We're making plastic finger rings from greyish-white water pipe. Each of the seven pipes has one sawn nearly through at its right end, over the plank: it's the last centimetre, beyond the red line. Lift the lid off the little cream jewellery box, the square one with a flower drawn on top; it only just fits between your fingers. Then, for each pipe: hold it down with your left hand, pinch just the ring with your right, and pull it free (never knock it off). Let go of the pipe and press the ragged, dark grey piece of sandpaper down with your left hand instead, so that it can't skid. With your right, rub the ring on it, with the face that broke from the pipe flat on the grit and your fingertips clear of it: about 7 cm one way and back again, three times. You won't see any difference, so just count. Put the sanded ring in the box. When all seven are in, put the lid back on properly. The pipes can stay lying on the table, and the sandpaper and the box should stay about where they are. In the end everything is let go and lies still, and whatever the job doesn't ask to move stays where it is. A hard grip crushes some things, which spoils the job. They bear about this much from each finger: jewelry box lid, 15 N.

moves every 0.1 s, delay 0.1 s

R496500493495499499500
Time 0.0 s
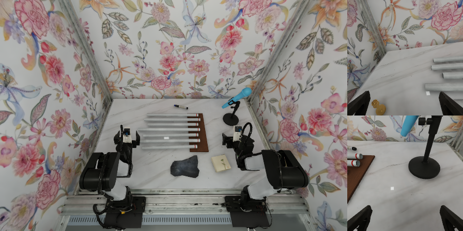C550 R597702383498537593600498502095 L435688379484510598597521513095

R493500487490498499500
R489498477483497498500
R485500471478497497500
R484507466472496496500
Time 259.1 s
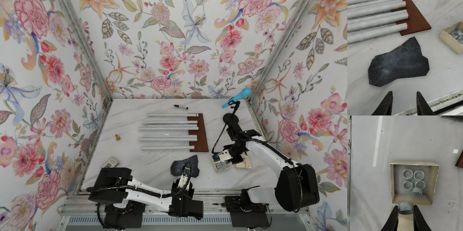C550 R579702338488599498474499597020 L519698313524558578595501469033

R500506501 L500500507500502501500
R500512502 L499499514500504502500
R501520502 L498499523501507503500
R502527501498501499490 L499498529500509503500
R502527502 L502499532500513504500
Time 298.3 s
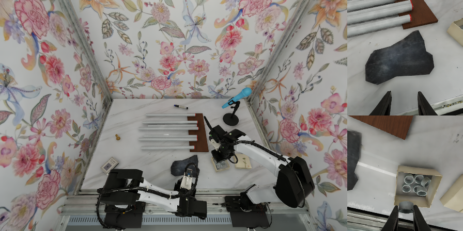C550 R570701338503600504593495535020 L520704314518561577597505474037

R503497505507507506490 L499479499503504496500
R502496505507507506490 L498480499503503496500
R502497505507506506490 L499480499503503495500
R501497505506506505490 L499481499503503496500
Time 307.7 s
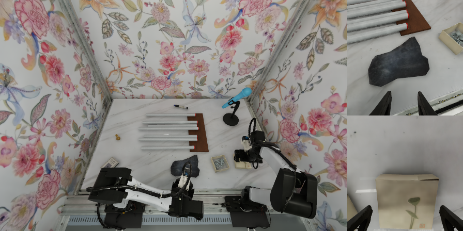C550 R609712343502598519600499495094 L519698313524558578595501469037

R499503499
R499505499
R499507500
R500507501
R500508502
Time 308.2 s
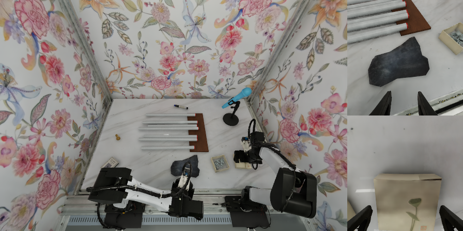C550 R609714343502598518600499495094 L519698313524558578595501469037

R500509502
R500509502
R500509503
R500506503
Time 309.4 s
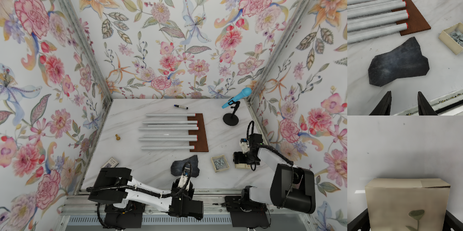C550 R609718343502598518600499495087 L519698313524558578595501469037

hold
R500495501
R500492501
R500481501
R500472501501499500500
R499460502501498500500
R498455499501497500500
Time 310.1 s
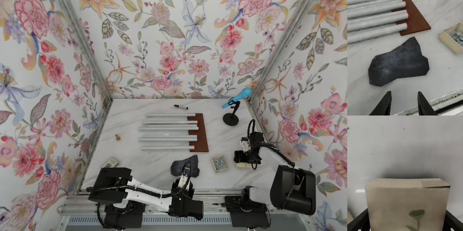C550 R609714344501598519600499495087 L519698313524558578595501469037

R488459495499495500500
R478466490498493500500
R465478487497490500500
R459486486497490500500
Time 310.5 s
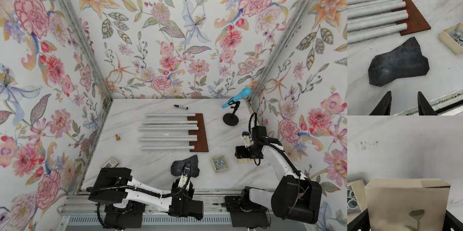C550 R607702345501598522600499500087 L519698313524558578595501469037

R471491489497495500500
R473494492499497499500
R470496494500497499500
R473496496501497499500
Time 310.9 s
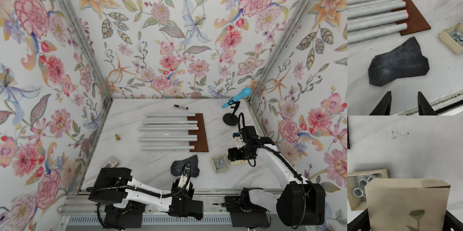C550 R595700342497598518599501512087 L519698313524558578595501469037

R474497496501497499500
R479499497502499499500
R478499498502498498500
R485500499
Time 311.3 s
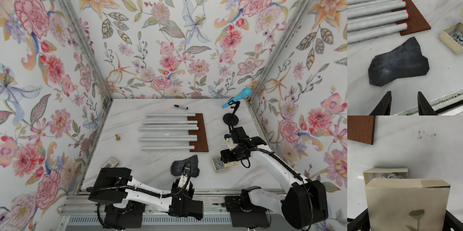C550 R583700340495598517598501522087 L519698313524558578595501469037

R490502501502502498500
R492504502502502498500
R491505502
R493505502
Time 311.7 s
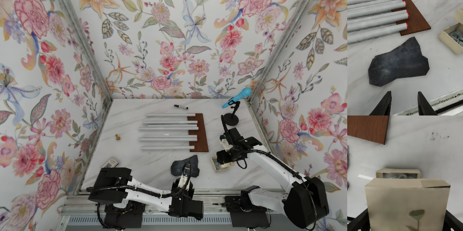C550 R578701339494598517597501524087 L519698313524558578595501469037

R495505501501501498500
R497506501
R497508500
R497509500502502498500
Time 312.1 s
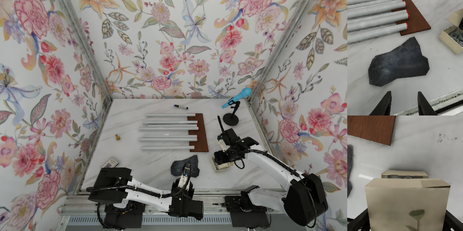C550 R576702339494598517597502525087 L519698313524558578595501469037

R498506501502502498500
R500503502502502498500
R502501503502502498500
R502501502502502498500
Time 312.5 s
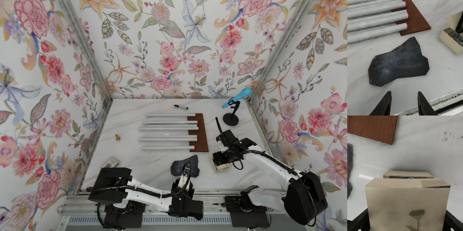C550 R574704339494598517597502525087 L519698313524558578595501469037

R502501502
R502501501
R502501501
R502501500
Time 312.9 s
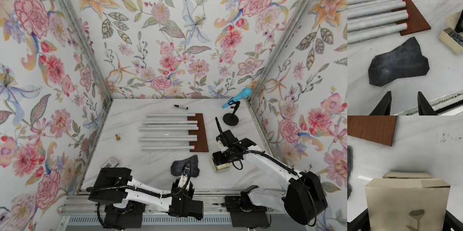C550 R575704339495598518597500524087 L519698313524558578595501469037

hold
hold
hold
hold
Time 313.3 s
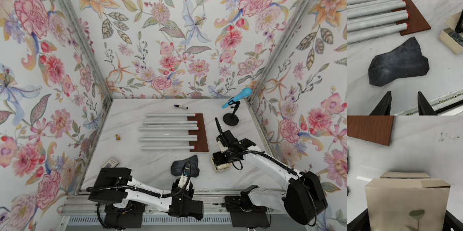C550 R575704339496598518597499523087 L519698313524558578595501469037

hold
R500502499
R499504498
R499506497
R498506497
R499504499
R499502501
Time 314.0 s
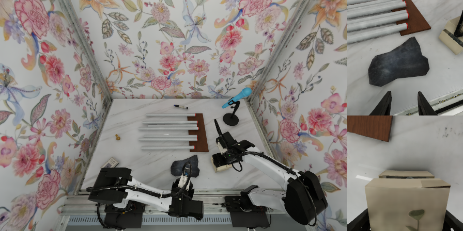C550 R575707338497598517597499524087 L519698313524558578595501469037

R499501502
R499500502
hold
hold
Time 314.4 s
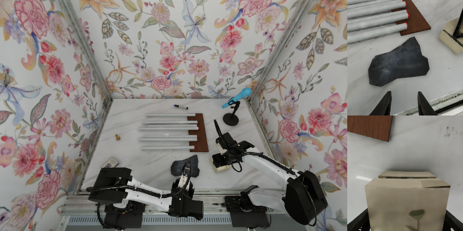C550 R575707338496598518597499523087 L519698313524558578595501469037

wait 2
R500501501
R500503501
R500506500
R500507500
R500508500
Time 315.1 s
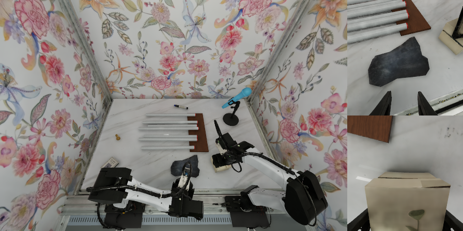C550 R575708338496598519597499523087 L519698313524558578595501469037

R500508501
R500510501
R500511501
R500511500
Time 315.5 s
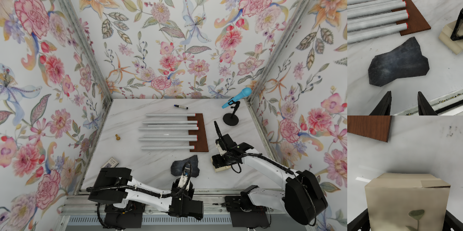C550 R575710339496598520597499523087 L519698313524558578595501469037

R501513498
R501514497497500499500
R500512500
R499508501
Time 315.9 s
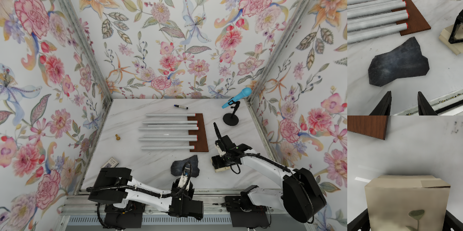C550 R575713338496598519597499523087 L519698313524558578595501469037

R499505501
R499503501
R500503500
R500503499
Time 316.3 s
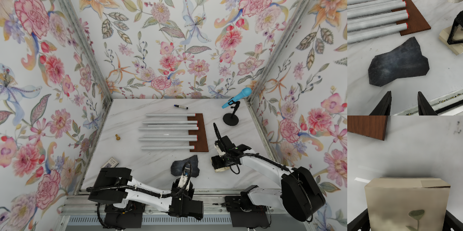C550 R575714339496598520597499523087 L519698313524558578595501469037

R500503499
hold
hold
hold
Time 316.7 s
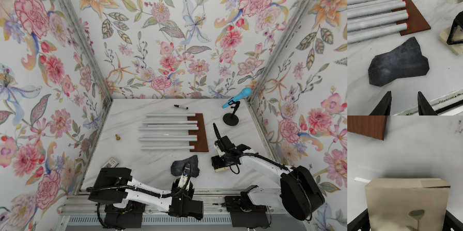C550 R575715339496598519597499523087 L519698313524558578595501469037

R500501499499500500508
R500501499499500500508
R500500499500500500506
hold
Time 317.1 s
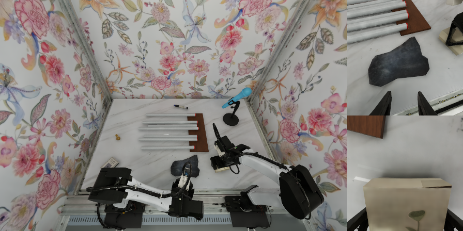C550 R575715338497598518597499523094 L519698313524558578595501469037

hold
R500498501
R500492501
R499486501
R500479500
R499473501
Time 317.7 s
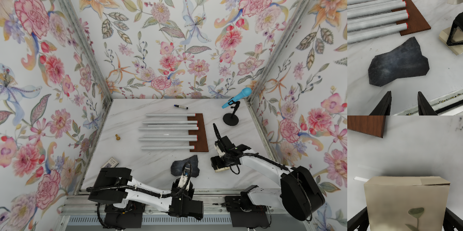C550 R575715338497598519597499523094 L519698313524558578595501469037

R499471501
R500472498
R503473489
R505471481
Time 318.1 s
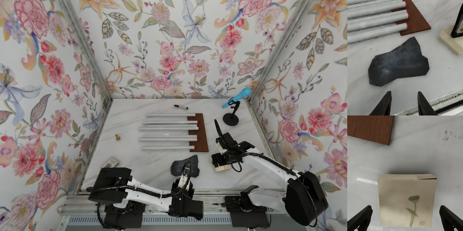C550 R574707339496598520597499523094 L519698313524558578595501469037

R506473477
R507476476
R506485483497501499500
R505491489497501499500
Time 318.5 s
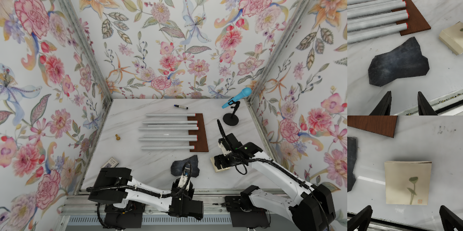C550 R575700334495598521597500524094 L519698313524558578595501469037

R502494496
R501494499
R500494501
R499494501
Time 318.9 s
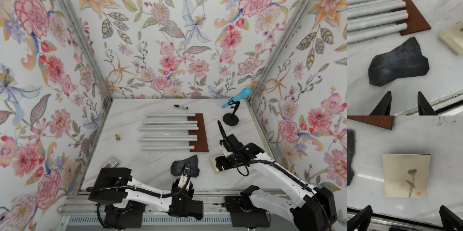C550 R577699331496598518597499523094 L519698313524558578595501469037

R499495501
R500498500
R500499500
hold
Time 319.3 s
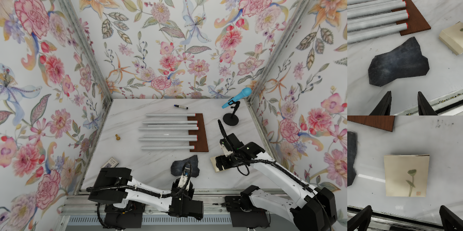C550 R576697331496598519597500523094 L519698313524558578595501469037

hold
hold
hold
hold
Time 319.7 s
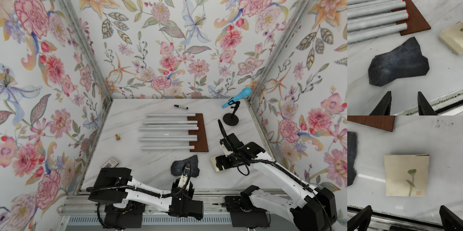C550 R576697331496598519597500523094 L519698313524558578595501469037

hold
hold
hold
hold
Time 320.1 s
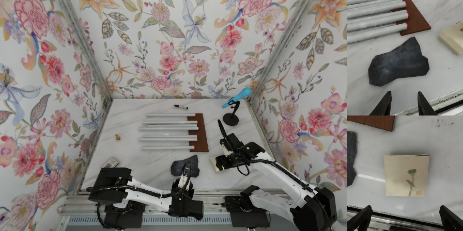C550 R576697331496598519597499523094 L519698313524558578595501469037

hold
hold
hold
hold
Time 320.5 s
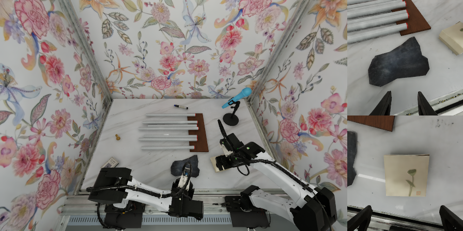C550 R576697331496598519597499523094 L519698313524558578595501469037

hold
hold
hold
hold
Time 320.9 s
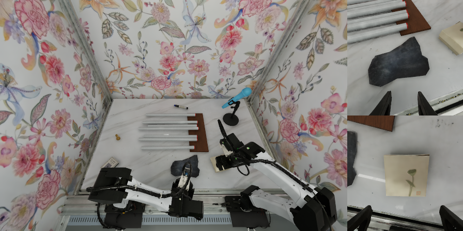C550 R576697331496598519597499523094 L519698313524558578595501469037

done
